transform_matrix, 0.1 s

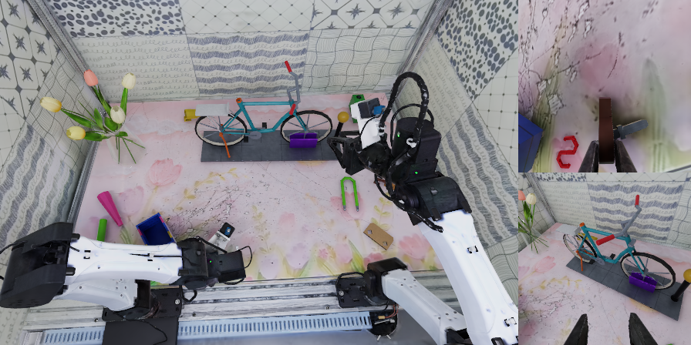R 283 -194 321, 78 50 -38, 48 -86 -16, 30. L 104 140 48, 44 8 -89, -53 -78 -33, 11. Camera -117 2 858, 51 -2 -86, -5 -100 -1
right matrix: 0.407 0.480 0.777 0.283 0.062 -0.863 0.501 -0.194 0.911 -0.156 -0.381 0.321; gripper: 0.030
left matrix: 0.724 -0.529 0.443 0.104 -0.619 -0.782 0.077 0.140 0.305 -0.329 -0.893 0.048; gripper: 0.011

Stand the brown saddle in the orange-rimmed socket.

right matrix: 0.405 0.481 0.778 0.284 0.061 -0.863 0.501 -0.194 0.912 -0.155 -0.379 0.321
left matrix: 0.720 -0.532 0.444 0.104 -0.617 -0.785 0.061 0.138 0.316 -0.318 -0.894 0.080; gripper: 0.000
